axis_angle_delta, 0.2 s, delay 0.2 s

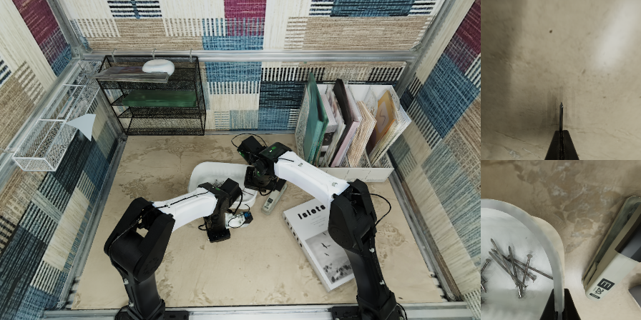R 395 -8 97, 25 8 -96, -18 -97 -13, 5. L 251 129 24, -2 2 -100, -96 -26 1, 2. Camera -112 62 886, 62 -2 -78, -2 -100 0

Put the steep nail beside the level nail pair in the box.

right position: 0.0 0.0 0.0; gripper: 0.0
left position: -0.1 0.2 4.3; rotation: -0.69 -0.02 0.73 0.8; gripper: 0.0
